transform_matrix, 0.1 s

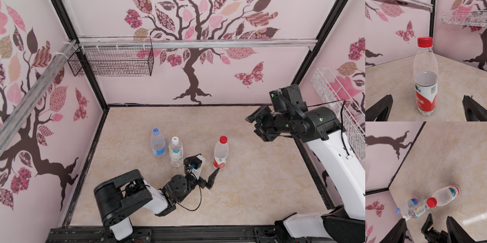R 297 -179 349, 60 25 -76, -53 -58 -62, 56. L 244 -27 162, 71 -70 1, -70 -71 3, 92. Camera -137 74 874, 65 0 -76, -1 -100 -1
right matrix: 0.598 -0.526 0.604 0.297 -0.771 -0.584 0.254 -0.179 0.219 -0.618 -0.755 0.349; gripper: 0.056
left matrix: 0.018 -0.700 0.714 0.244 0.030 -0.713 -0.700 -0.027 0.999 0.034 0.008 0.162; gripper: 0.092

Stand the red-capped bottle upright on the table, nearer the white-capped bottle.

right matrix: 0.598 -0.526 0.604 0.297 -0.771 -0.584 0.254 -0.179 0.219 -0.618 -0.755 0.348
left matrix: 0.034 -0.699 0.714 0.241 0.002 -0.715 -0.700 -0.024 0.999 0.025 -0.023 0.152; gripper: 0.093
